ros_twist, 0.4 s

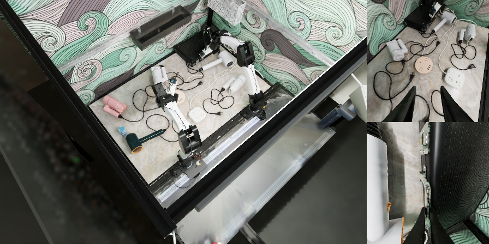R 536 -368 70, 35 0 -94, 94 1 35, 9. L 321 140 231, 35 -65 -68, -88 -47 0, 44. Camera -303 601 1401, 34 -30 -89, -64 -77 1

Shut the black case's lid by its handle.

right_twist: {linear: {x: 0.011, y: 0.001, z: 0.003}, angular: {x: -0.01, y: -0.08, z: 0.00}}
right_gripper: {position: 0.026}
left_twist: {linear: {x: 0.000, y: 0.000, z: 0.000}, angular: {x: 0.00, y: 0.00, z: 0.00}}
left_gripper: {position: 0.044}
